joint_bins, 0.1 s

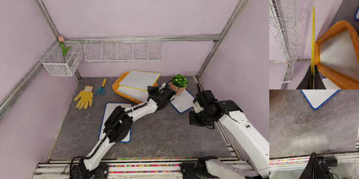R joints 7 69 62 -73 0 15, 217 -280 170, 18 2 -98, -14 -99 -5, 0. L joints -53 137 116 -19 -67 40, 471 -53 182, 91 32 -27, -18 -28 -94, 6. Camera -45 56 793, 63 -1 -77, -1 -100 0

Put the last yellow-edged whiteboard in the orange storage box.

128 128 128 128 128 128 0 128 129 130 126 128 127 0
